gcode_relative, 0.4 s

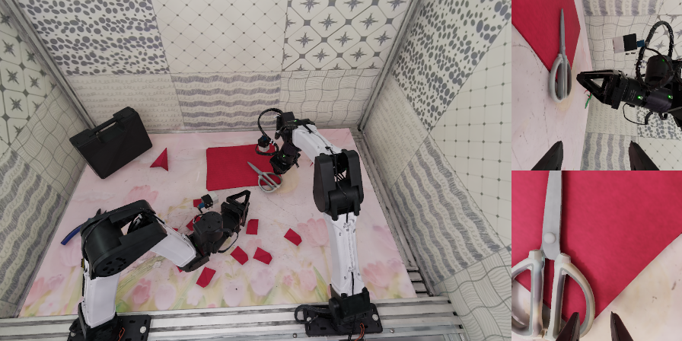R 485 -184 41, 16 19 -97, 73 -69 -1, 26. L 328 -60 95, 83 -55 -11, 9 -7 99, 55. Camera -106 -68 794, 62 -3 -79, -5 -100 0

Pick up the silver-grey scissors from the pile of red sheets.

T1 G91 G1 X-3.4 Y0.8 Z-3.9 A0.0 B0.0 C0.5 S25.8
T2 G91 G1 X-0.2 Y-0.6 Z0.9 A0.0 B-0.1 C0.2 S56.1
